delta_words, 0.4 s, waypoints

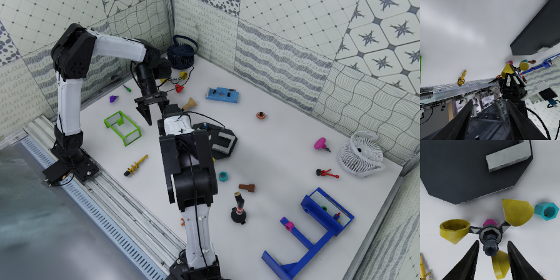R -62 807 530, 18 97 14, 75 -5 -65, 43. L -184 747 671, 25 66 -71, 95 -31 4, 54. Camera 856, 0 79 62, 100 0 0

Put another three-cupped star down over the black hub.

R left 7 up 37 away 4 tipaway 3 tipleft 1 close 1 L left 11 up 9 away 57 tipaway 16 tipleft 6 close 1
